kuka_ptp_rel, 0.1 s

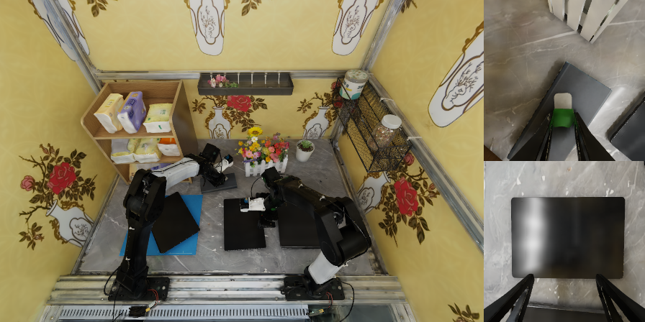R joints 24 93 57 -46 -24 -68, 251 -124 65, -4 42 -91, 100 7 -1, 88. L joints -28 127 96 -36 8 18, 447 46 36, 28 -30 -91, -73 -68 0, 28. Camera -136 -64 882, 64 1 -77, 0 -100 -1

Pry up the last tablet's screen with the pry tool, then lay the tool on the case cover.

R: GRIP(88.8)
L: PTP_REL {A1 0.08, A2 -0.62, A3 -0.84, A4 1.23, A5 0.32, A6 0.19}
L: GRIP(0.0)
